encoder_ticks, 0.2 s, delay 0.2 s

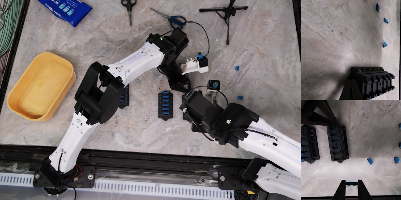R joints 51 70 50 -58 16 55, 177 -153 103, 33 -2 -94, -9 -100 -1, 17. L joints -41 145 118 -58 44 28, 299 -115 19, -40 -57 -72, -82 -12 56, 0. Camera -2 -5 845, 31 3 -95, 1 -100 -3
2630,2848,2613,1386,2224,2678,17,1580,3696,3389,1390,2549,2372,0

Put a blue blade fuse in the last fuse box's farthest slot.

2700,2826,2525,1635,2470,2639,2,1582,3712,3371,1393,2516,2371,0
